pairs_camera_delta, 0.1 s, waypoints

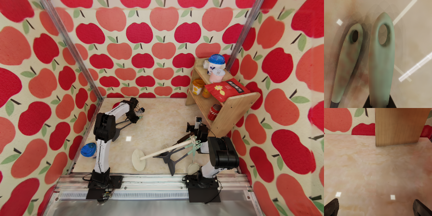R 252 123 945, -4 -52 85, 100 -1 4, 91. L -234 117 1032, 3 58 81, 68 58 -44, 15. Camera 903, 0 -64 -77

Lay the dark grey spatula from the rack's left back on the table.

R: position x=+0 y=+0 z=+0 | L: position x=-7 y=+18 z=+4 rotation rx=-2.8 ry=-2.0 rz=+1.3 grip=-15
